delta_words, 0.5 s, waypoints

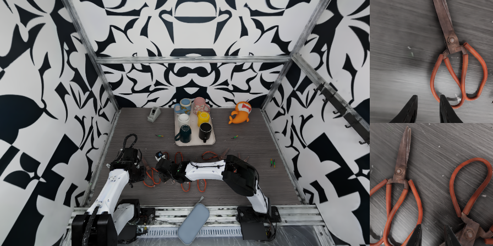R -113 857 346, -44 79 42, 76 7 65, 28. L -234 840 301, 4 98 20, 97 -8 21, 29. Camera 901, 1 78 63, 100 -1 0

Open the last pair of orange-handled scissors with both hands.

R left 22 up 13 near 6 tipnear 1 ccw 3 tipleft 5 open 1 L right 8 down 1 near 1 tipright 3 close 1
